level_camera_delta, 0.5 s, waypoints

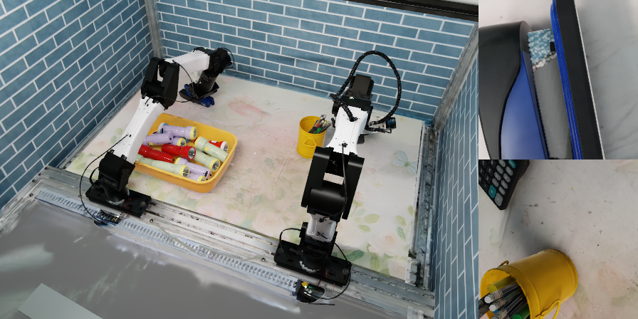R 314 780 863, 22 80 56, 3 57 -82, 40. L -160 970 1278, -32 88 36, 75 1 66, 48. Camera 992, 0 72 70, 100 0 0

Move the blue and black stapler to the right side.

R500500501500499500499 L526438456500512501456
